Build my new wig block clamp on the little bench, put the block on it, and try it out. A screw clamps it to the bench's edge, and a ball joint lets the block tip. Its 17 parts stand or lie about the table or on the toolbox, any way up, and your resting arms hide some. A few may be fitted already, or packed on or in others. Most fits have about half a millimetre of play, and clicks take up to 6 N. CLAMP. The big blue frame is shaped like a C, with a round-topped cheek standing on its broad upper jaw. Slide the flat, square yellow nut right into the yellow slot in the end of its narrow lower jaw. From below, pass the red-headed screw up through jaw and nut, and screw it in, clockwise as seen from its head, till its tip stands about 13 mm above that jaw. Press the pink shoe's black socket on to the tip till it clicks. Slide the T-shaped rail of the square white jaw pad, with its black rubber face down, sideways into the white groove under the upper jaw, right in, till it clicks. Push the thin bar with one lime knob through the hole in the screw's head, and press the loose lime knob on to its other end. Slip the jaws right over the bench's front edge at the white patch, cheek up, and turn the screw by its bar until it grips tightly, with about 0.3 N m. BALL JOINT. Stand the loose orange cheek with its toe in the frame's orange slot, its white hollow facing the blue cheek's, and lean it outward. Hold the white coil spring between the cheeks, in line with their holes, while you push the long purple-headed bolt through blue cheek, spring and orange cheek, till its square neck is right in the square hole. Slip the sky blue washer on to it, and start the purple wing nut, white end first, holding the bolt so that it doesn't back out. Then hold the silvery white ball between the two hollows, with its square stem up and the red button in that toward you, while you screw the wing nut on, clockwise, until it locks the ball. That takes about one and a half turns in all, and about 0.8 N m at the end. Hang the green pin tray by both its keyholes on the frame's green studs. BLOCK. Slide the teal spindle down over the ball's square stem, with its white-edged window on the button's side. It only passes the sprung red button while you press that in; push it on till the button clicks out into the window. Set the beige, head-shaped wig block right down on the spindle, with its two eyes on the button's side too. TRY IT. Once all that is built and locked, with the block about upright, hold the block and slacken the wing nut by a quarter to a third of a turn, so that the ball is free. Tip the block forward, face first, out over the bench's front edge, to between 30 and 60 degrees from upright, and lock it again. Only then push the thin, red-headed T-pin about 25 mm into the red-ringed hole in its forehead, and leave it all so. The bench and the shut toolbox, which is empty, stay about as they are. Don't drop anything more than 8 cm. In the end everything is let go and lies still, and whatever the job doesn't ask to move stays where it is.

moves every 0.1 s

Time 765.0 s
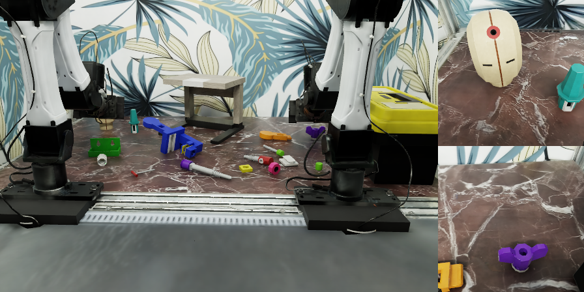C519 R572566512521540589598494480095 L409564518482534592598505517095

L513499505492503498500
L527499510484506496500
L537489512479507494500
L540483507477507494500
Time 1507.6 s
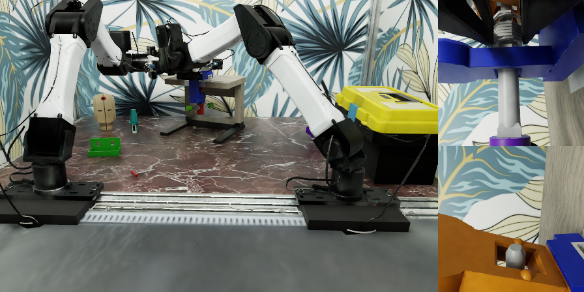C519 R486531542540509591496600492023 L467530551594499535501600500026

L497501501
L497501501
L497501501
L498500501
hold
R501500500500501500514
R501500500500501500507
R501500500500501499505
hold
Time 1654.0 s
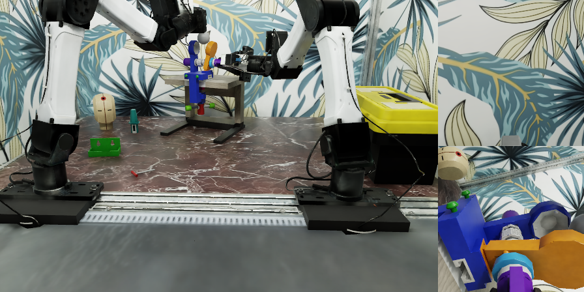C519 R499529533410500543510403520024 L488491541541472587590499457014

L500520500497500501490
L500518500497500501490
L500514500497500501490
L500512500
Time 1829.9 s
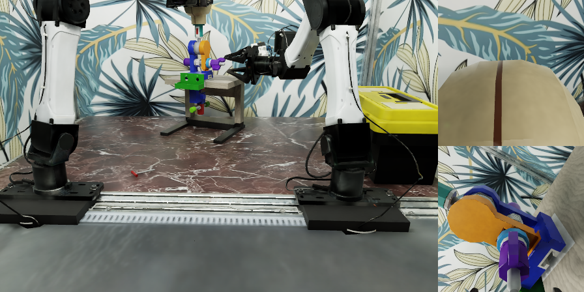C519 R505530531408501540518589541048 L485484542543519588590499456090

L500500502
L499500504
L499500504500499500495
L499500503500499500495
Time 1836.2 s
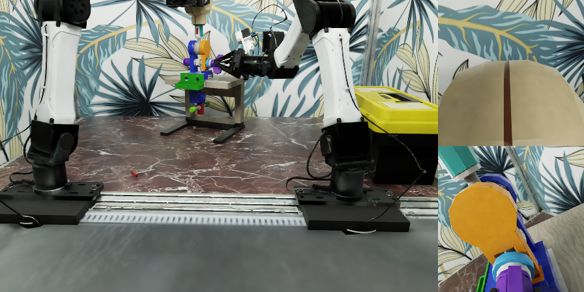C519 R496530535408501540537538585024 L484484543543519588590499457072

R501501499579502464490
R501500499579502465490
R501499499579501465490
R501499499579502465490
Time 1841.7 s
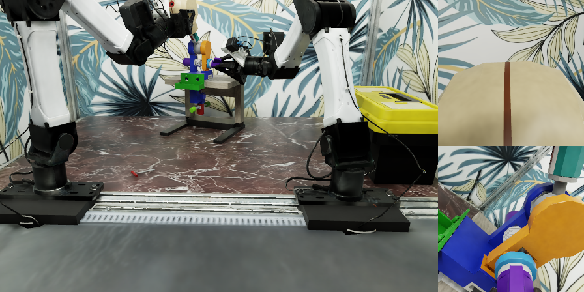C519 R497530535408501540526426561024 L474491522540462583590499457072

L501506495
L502506495
L501505496
L502504497
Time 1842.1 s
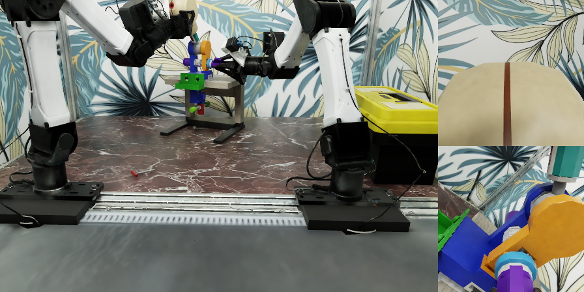C519 R497530535408501540526425561024 L474492521540461583590500457072

L501503498
L501503498
L501503499
L501502500
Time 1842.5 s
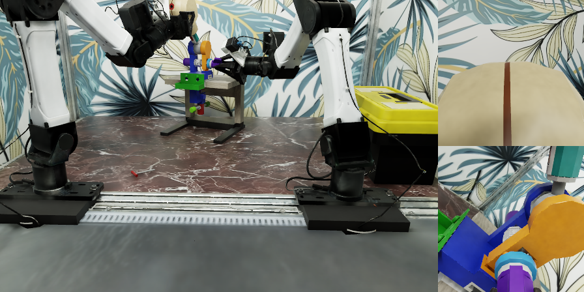C519 R497530535408501540526425561024 L474492521540462583590501457072

hold
hold
hold
hold
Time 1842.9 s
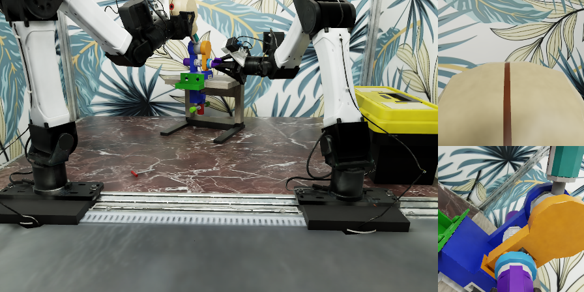C519 R497530535408501540526425561024 L474493521540462584590501457072

hold
R501498499
R501499499
R501499499482500508490
R500499499463500517490
R500499499446499524490
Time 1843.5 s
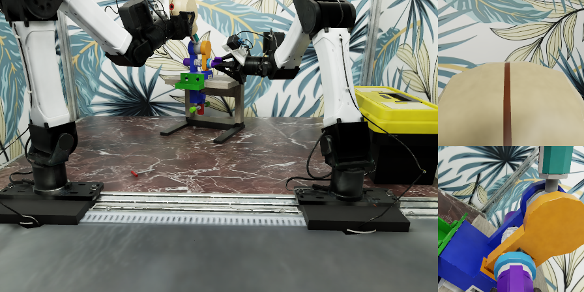C519 R497530535409500541531436570024 L474493520540462584590501457072

R500499499436499528490
R499500499430499531490
R499500499426498533490
R499501500423498534490
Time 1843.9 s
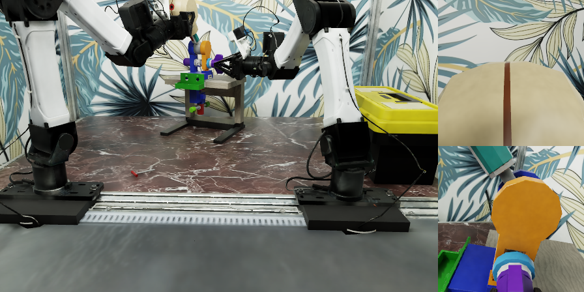C519 R497530535409500541540481590024 L474493521540463584590501457072

R499501500421498535490
R499501499419498536490
R499501499418498536490
R499501499415497538490
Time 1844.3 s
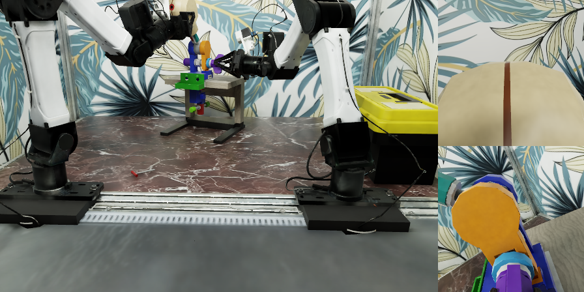C519 R497530535409500541537543582024 L474493521540463584590501457072

R498501499413497538490
R498501499430497531490
R499501499444498524490
R499501499458498518490
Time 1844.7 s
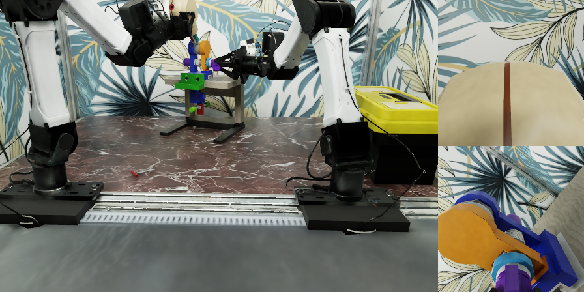C519 R496530536409500541522585548024 L474493521540463584590501457072

R499501499470498513490
R499501499476498510490
R499501499479498508490
R499501499481498507490
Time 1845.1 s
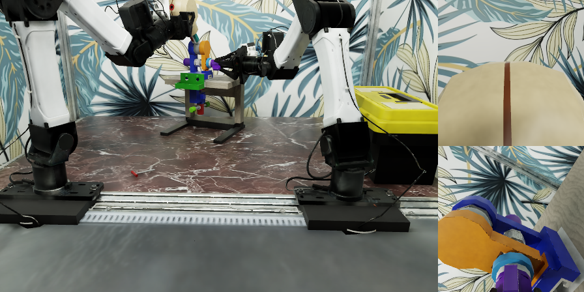C519 R496530536409500542518590540024 L474493521540463584590501457072

R499501499483498507490
R499501499485498506490
R499501499486498505490
R499501499488498504490
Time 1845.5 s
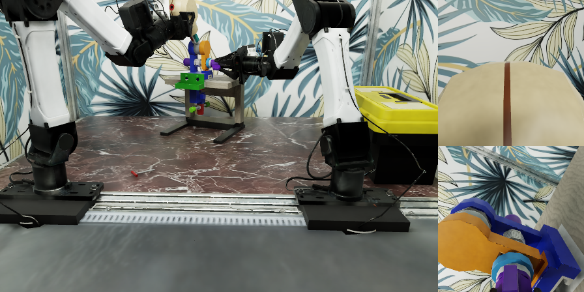C519 R496530536409500541516592535024 L474493521540463584590501457072

R499501500490499504490
R500501500491499503490
R500501500493499502490
R499501500496499501490
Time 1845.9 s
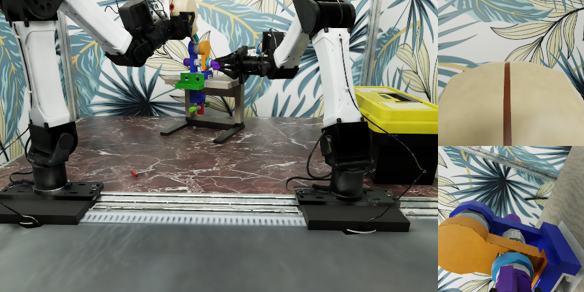C519 R496531536409500541513595528025 L474493521540463584590501457072

R500501500
hold
hold
hold
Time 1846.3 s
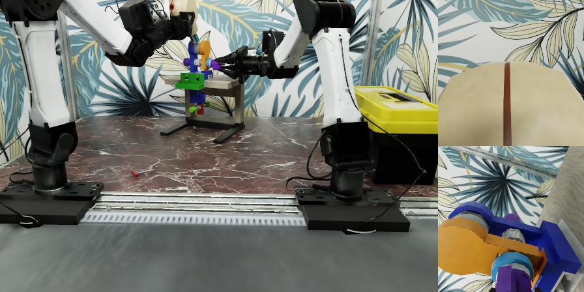C519 R496531536409501541512596526025 L474493521540463584590501457072

R500500500495500503490
R499500500488500505490
R500500500489500505490
R500500500493500504490
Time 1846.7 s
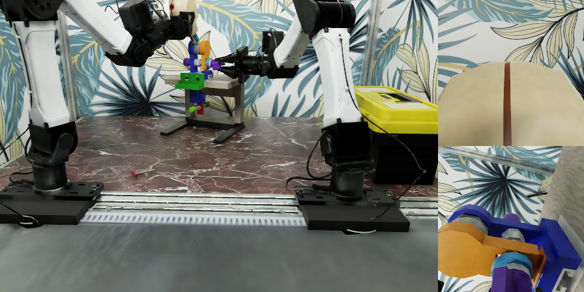C519 R496531536409501540509598518026 L474493521540463584590501457072

R500500500497500502490
hold
hold
hold
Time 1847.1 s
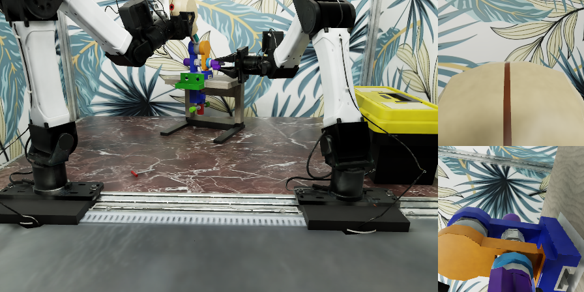C519 R496531536409501540506599513026 L474493521540463584590501457072

R500500500504501499490
R500500500504501499490
R500500500504500499524 L500500500501500500490
R500500500504500499524
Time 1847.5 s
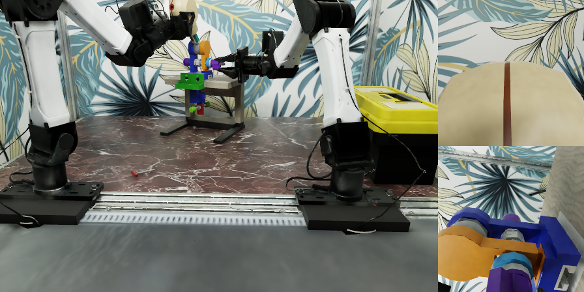C519 R496531536409501540506599511028 L474493521540463584590501457072

R500500500504501498520
R501499501507501498500
R503499501507501498500
R503499501507501498500
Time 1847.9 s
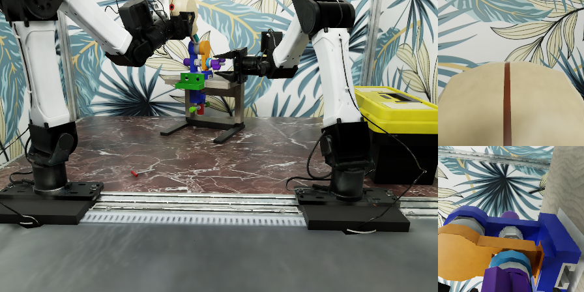C519 R495531535408501540506599510048 L474493521540463584590501457072

R511498497507500498500
R518497492506499499500
R530498487504500499500 L501500499501500500523
R541495484503501500500 L501500499501500500523
